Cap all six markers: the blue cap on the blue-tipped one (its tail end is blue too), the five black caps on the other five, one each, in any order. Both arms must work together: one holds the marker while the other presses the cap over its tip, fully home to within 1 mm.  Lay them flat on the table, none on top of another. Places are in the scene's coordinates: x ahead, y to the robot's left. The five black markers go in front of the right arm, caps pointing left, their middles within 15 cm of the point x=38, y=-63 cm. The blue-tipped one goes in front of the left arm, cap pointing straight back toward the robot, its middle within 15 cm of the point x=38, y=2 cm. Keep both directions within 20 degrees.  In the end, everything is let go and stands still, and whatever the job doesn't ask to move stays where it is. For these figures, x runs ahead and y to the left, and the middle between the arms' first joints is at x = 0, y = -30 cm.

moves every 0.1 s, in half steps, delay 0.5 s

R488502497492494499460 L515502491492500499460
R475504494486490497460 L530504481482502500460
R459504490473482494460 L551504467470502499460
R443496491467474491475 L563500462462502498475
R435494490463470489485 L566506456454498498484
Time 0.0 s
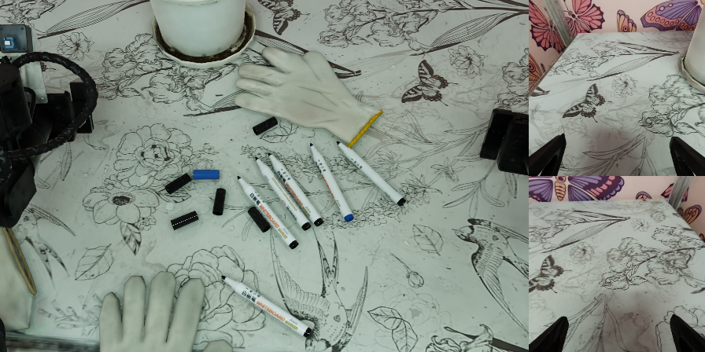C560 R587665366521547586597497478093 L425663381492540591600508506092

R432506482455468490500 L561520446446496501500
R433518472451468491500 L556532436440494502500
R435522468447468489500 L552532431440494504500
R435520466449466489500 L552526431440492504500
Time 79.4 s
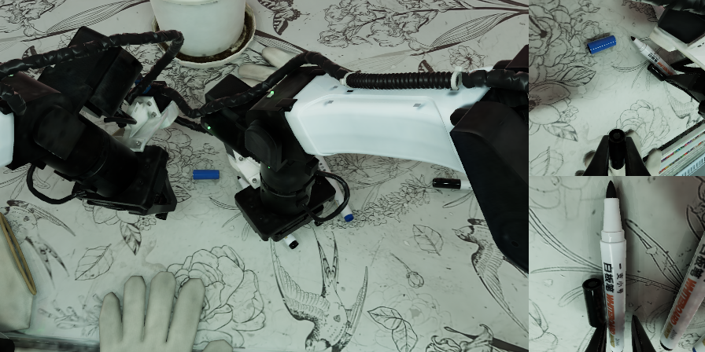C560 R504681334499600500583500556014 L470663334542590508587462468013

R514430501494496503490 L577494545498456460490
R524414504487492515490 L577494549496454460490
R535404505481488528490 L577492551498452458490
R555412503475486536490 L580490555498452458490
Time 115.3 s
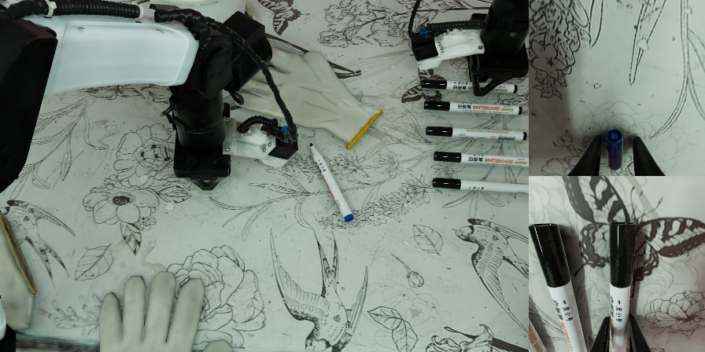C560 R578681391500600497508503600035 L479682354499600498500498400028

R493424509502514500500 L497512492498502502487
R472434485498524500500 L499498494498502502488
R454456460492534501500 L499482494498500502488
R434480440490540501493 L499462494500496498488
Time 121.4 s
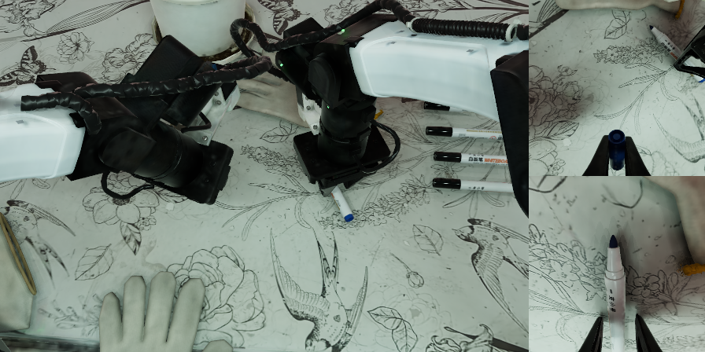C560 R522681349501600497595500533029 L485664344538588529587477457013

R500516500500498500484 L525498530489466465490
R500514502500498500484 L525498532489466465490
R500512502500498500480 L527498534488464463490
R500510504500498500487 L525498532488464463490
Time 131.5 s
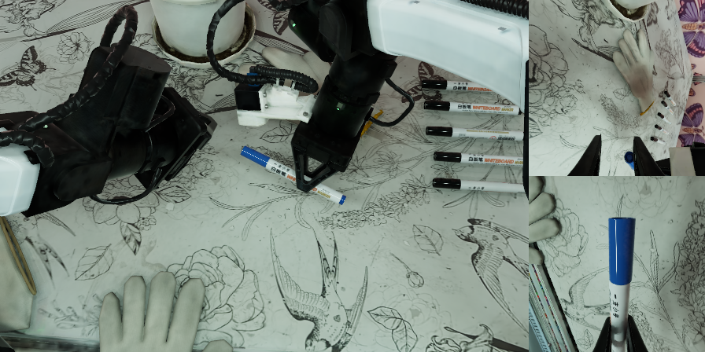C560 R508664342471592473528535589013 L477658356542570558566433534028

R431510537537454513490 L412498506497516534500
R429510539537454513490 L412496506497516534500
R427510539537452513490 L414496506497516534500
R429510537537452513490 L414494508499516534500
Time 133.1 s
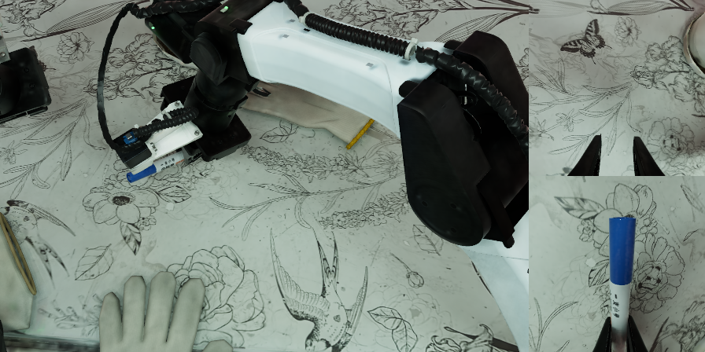C560 R471669356464593502440475576013 L423655370500583555596485523028

R442506526529466511490 L486494505501502508500
R448506523525472510490 L488494503
R455506516521476510490 L490496503
R455504514519478510490 L490496503
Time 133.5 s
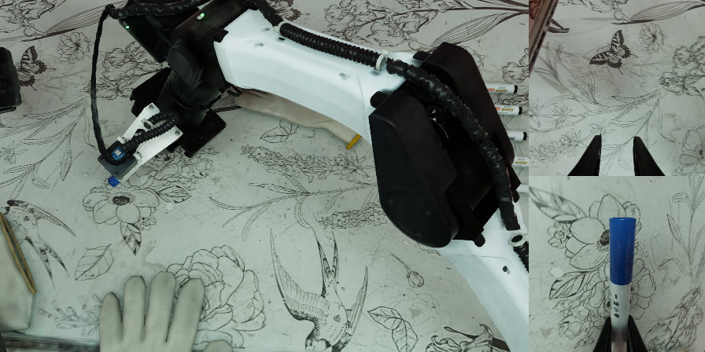C560 R461670359458590507426462556013 L414656371492584554598497519028

R459506512517480508490 L492498503
R459504512515482509490 L494498503
R465504507511486509490
R470510505511488509490
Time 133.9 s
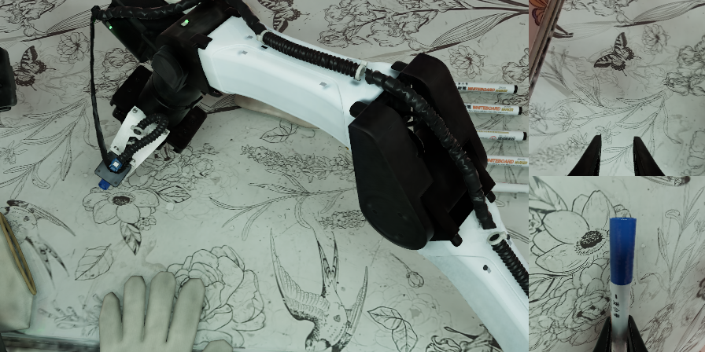C560 R456671362454588510420454539013 L413656371491583554598499517028

R474514502511486509490
R472518503511486509490
R478518498507488507490
R480516498505492508490
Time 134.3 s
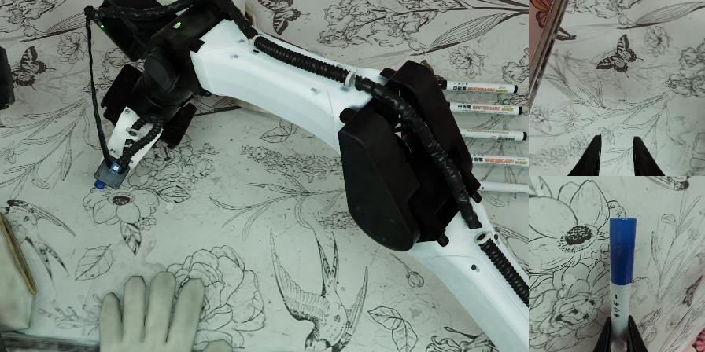C560 R452671364452587511418451529013 L412655372490583555598500518028

R482516496503494506490
R483516494501496506490
R482512496501498506490
R481512494501498506490
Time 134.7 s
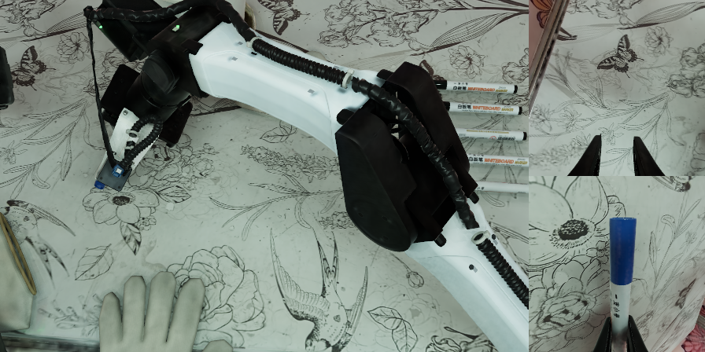C560 R451672365450586513417448523013 L412655372490583555598500518028

R484510496
R489510495
R496508498
R500506500
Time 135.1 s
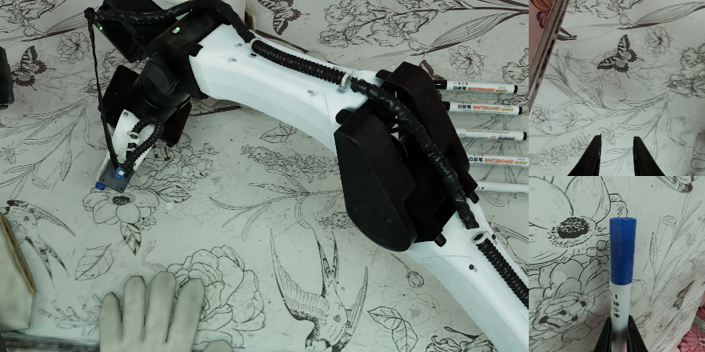C560 R451673365450585513417448521013 L412655372490583555598500518028

hold
hold
hold
hold
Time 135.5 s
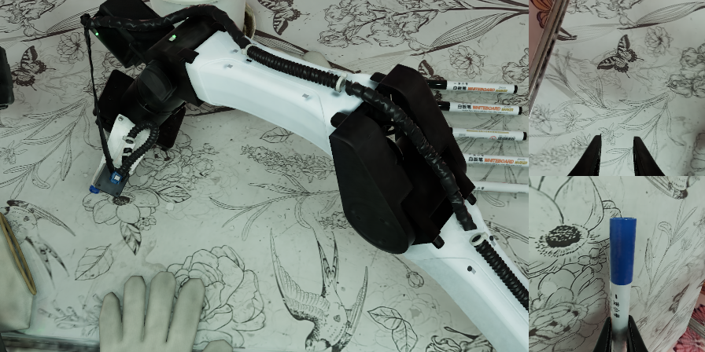C560 R449674364448584513418446519013 L412655372490583555598500518028

R502512502
R502524502
R502530502
R502530502
R500522504
R498512504
R498510504
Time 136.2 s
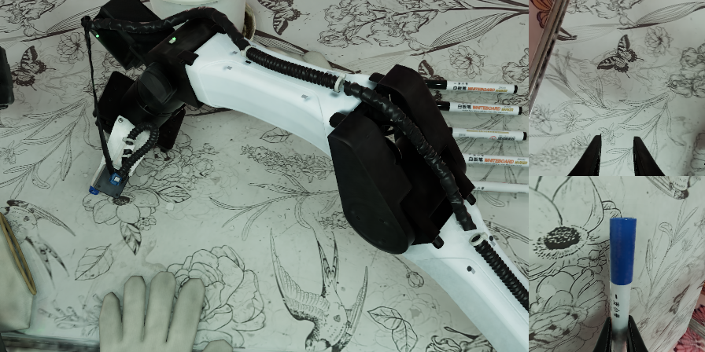C560 R449675364447584513418446520013 L412655372490583555598500518028

R502512504
R504512502500500500515
R510516497498500498515
R514512497498502496513
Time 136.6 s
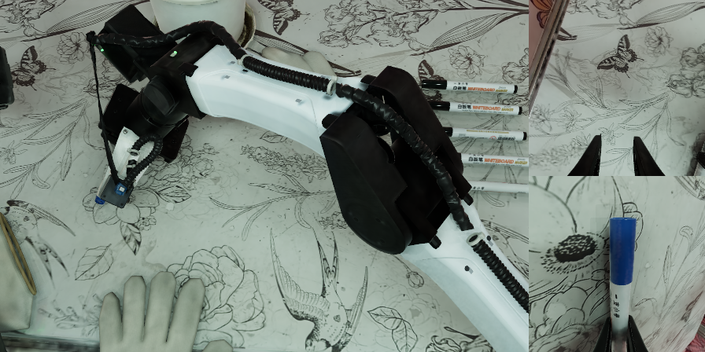C560 R449680363448585512418447520013 L412655372490583555598500518028

R518514498497502490500
R526504496497502490500
R532490495497502490500
R542468494497502490500
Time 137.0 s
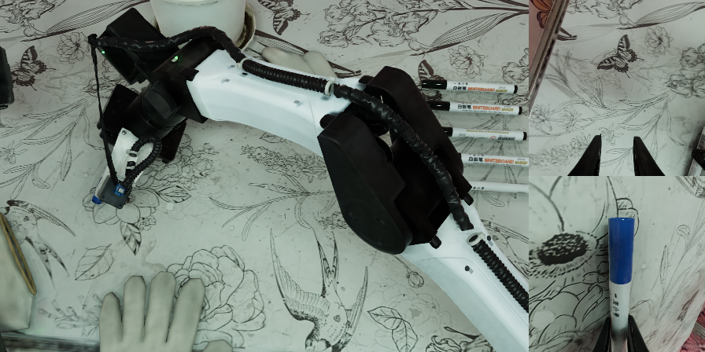C560 R447679364444582513421442518026 L412655372490583555598500518028

R552444493497502490500
R562426492497502490500
R568406498499502494500
R569396506
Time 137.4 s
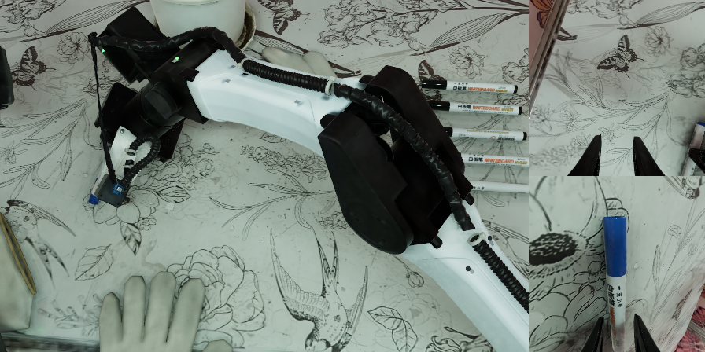C560 R446679364443581513421442518026 L412655372490583555598500518028

R567392508506500503500
R555406507508498503500
R543424504506498503500
R526442504506498503500
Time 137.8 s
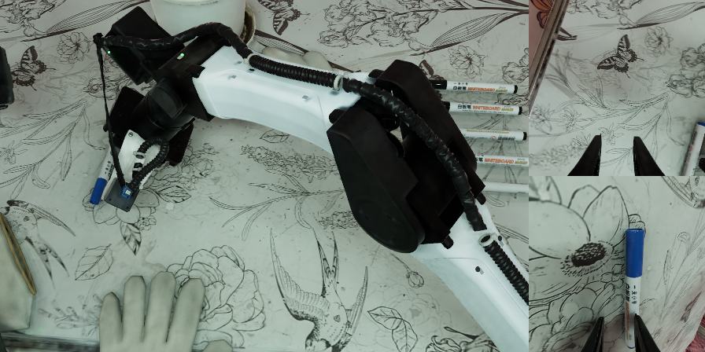C560 R453677361449585509417448522026 L412655372490583555598500518028

R518452502504498504500
R515454505506498503500
R511450507506498503500
R511450507506498503500
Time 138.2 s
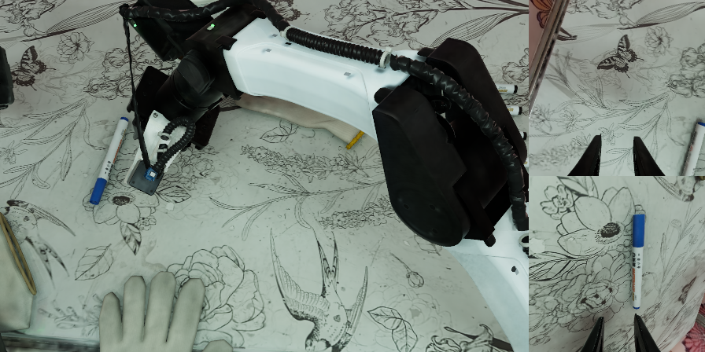C560 R461668362449585511418448522026 L412655372490583555598500518028

R511450509506500503500
R507452509507500505500
R503462508507500505500
R500480504
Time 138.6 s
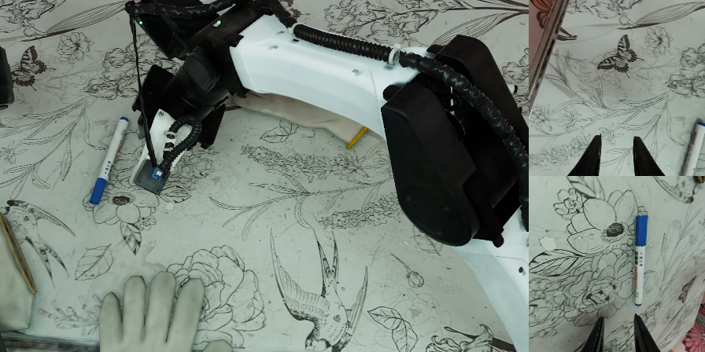C560 R462668361449586509417448522026 L412655372490583555598500518028

hold
R500510500
R500510500
R500510500
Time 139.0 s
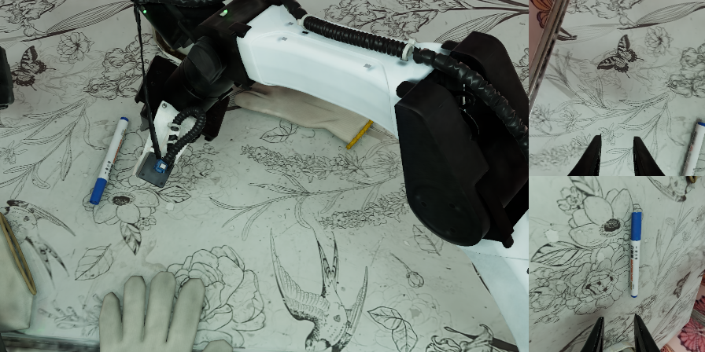C560 R463662362448584512418446520026 L412655372490583555598500518028

R500510500
R500510500
R500510500
R500510500
R500510500
R500508500
R500508500
R500508500
R500508500
R500508500
R500508500
R500508498
R500508498
R500508500
R500504500
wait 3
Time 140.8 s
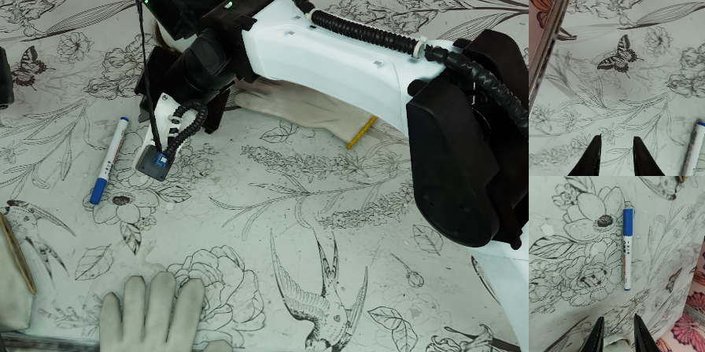C560 R463661362447584512418446520027 L412655372490583555598500518028

hold
hold
hold
hold
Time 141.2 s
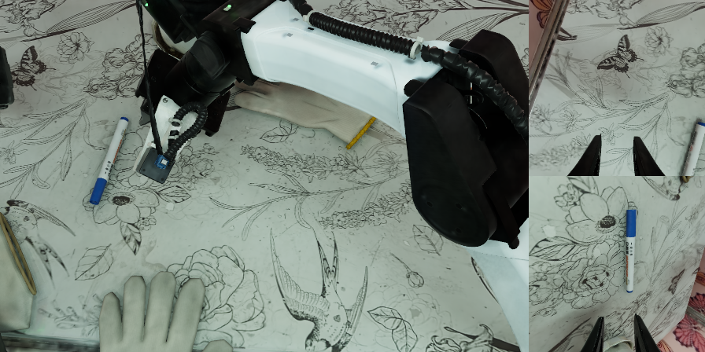C560 R463662362447584512418446520027 L412655372490583555598500518028

done
